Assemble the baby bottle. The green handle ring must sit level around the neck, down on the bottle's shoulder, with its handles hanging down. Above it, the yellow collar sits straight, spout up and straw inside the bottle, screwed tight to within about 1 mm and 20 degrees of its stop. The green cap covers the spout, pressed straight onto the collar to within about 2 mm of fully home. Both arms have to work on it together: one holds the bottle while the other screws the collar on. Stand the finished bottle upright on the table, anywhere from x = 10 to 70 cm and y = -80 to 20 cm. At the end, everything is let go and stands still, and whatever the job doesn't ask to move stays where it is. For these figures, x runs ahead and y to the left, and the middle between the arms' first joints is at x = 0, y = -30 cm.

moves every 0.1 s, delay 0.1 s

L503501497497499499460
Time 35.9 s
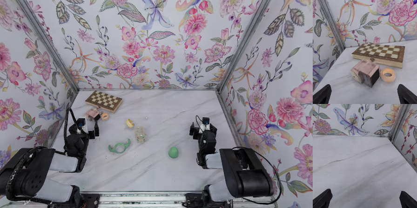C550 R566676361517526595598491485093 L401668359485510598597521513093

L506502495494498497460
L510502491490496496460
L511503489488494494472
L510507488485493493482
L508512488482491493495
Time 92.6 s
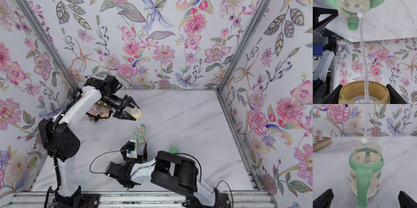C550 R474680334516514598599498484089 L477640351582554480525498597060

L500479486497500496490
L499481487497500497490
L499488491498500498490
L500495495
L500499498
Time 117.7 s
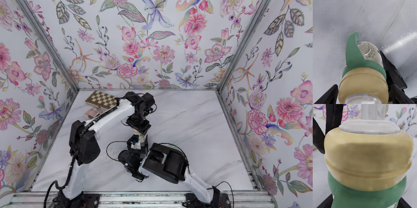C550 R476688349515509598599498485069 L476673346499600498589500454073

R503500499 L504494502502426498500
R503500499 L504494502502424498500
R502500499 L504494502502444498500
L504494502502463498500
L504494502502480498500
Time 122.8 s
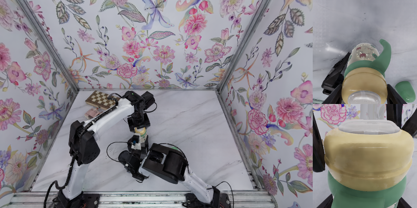C550 R477687348516508598599499484069 L477671346502600499595499532063

L500500500500500500513
R503499500
R504500499500502498490
R503500499
R503500499
R503500500
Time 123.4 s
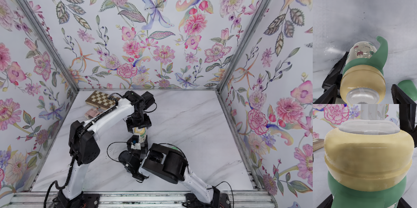C550 R476688349514508599599500486069 L477671346501600499595499530076

R503500500500502498521 L500488500501499499500
R503500500500502498521 L499476499502499498500
R502499499500502499515 L493465496504499497500
R502499500 L486461491504499496500
R500497495 L475462489504497497500
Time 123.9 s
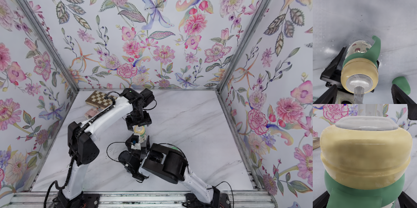C550 R477688348516509598599497485089 L477662346505600504595494531076

R499494490500501501500 L466466490503495498500
R497493487 L463477493502494500500
R496491486499500502500 L460485495501493500500
R496486486499500503500 L459489496500492501500
R497482488500500504500 L457487497501492501500
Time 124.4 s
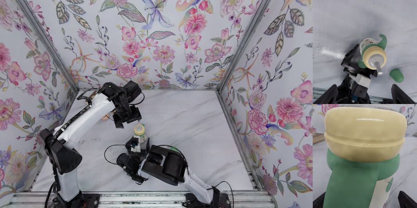C550 R477690345517510598599495484089 L465649342509599510592488538076

R497483491500500504500 L469491499501495500500
R497484491501500504500 L467493497501495501500
R497485491500500503500 L464496496501495501500
R496483490501500504500 L456496497502493500500
R496482492501500504500 L467497499502495500500
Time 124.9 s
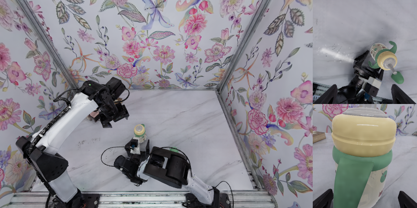C550 R477689341516512598599494484089 L450644341510599513587485548076

R495480492501501505500 L468498499503496500500
R495480492501501505500 L467501500503496500500
R495479492501501505500 L466505500502496500500
R495478491501500505500 L466503502503496499500
R496478490501500505500 L471503502503497499500
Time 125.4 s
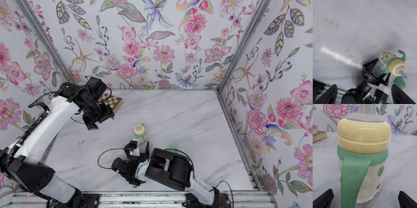C550 R476688339516514598599494484089 L436641339509598518581483555076

R496477490501501505500 L482504503
R495475490500501505500 L491505504
R496475490500501505500 L499506505
R499475490500501504500 L500507504
R501476489499501504495 L500507504
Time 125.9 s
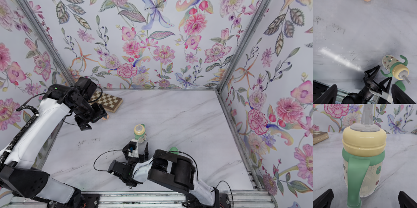C550 R476685335517516597599495484089 L431641339508598520580482557076

R502476488499501504495 L500507504
R503472485497501504500 L500505504
R505471483495500504500 L500503503
R510468480492501505500 L500502502
R516468477489501505500 L500502501
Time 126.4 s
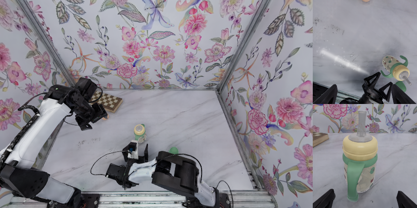C550 R476679331517520596599498483085 L431642340509598520581481556076

R524469475484501505500 L500502500
R532470472480502505500 L500502500
R528477478483502503500 L500502500
R534488482481502503500
R540499485477502502500
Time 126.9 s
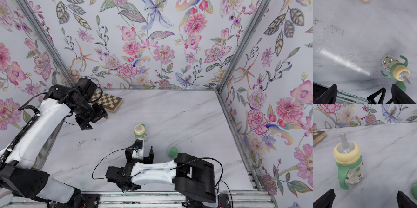C550 R484669323517538591598502481085 L431642340509598520581481556076

R547506488474502503500
R548508493473502504500
R534508495479500503500
R531512495479499502500
R530515495478498503500
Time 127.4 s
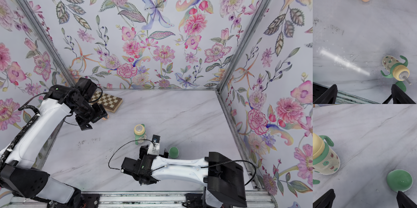C550 R501672322518561577597501476085 L431642340509598520581481556076

R525512495481498503500
R527508496481498505500
R523507494481497505500
R523507493482496505500
R521505493483497504500
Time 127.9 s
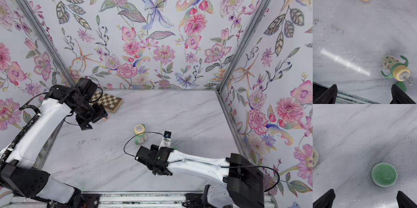C550 R514676322517578560596500472085 L431642340509598520581481556076

R516504491485496504500
R514503490487496503500
R513502490488496502500
R510500491491496502500
R509499492492496502500
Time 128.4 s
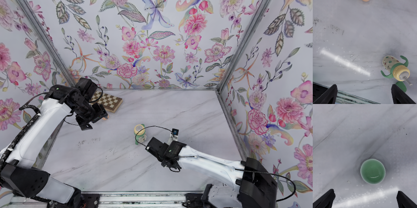C550 R519678321514586549596500472085 L431642340509598520581481556076

R509499492493497502500
R510498493493497502500
R510498493493497501500
R508498493493497501500
R505498493495497501500
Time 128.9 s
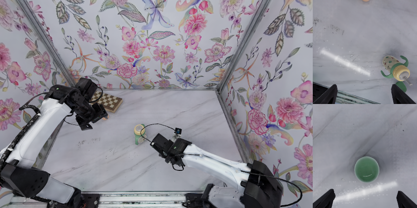C550 R523678320513590542596499473085 L431642340509598520581481556076

R502497494497497501500
R501496495498497502500
R501496496499498502500
R501496496
R501497497
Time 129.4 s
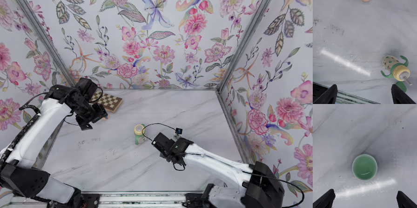C550 R523678319511591541597500474085 L431642340509598520581481556076

R501500498
R501501499
hold
hold
hold
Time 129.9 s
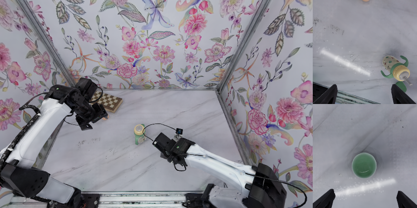C550 R523678318511591540597500475085 L431642340509598520581481556076

hold
R500510505
R500521510
R500528514
R496529516
R493520514
R492516514502498503500
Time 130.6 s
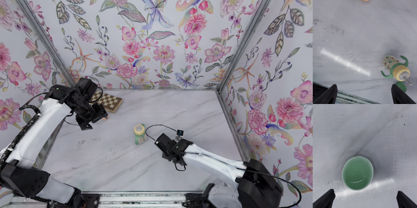C550 R526687321514592538596497474085 L431642340509598520581481556076

R492514513503499503500
R494515512
R495514510
R495511510
R496510509
